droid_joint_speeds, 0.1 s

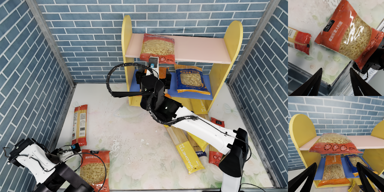R joints 54 109 108 2 65 -2, 417 7 416, 98 -19 -1, -19 -98 3, 91. L joints 55 72 52 -78 16 113, 127 405 109, 15 -27 -95, -84 -54 2, 65. Camera -114 59 882, 64 0 -77, -1 -100 -1

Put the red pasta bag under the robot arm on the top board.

[-0.06, 0.00, 0.01, -0.02, -0.13, 0.01, 0.24, -0.07, -0.06, -0.16, 0.29, -0.22, 0.05, 0.30]
